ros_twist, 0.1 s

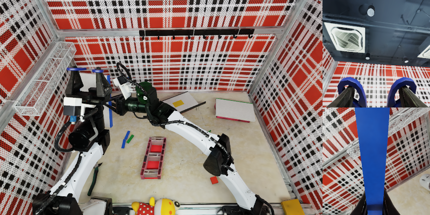R 351 279 367, 18 98 -6, 85 -19 -50, 16. L 276 267 581, 40 -5 92, -12 -99 0, 64. Camera -112 57 890, 63 0 -77, -1 -100 -1

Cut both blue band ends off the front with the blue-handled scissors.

right_twist: {linear: {x: 0.006, y: 0.000, z: -0.004}, angular: {x: 0.00, y: 0.00, z: 0.00}}
right_gripper: {position: 0.000}
left_twist: {linear: {x: 0.000, y: 0.000, z: 0.000}, angular: {x: 0.00, y: 0.00, z: 0.00}}
left_gripper: {position: 0.065}
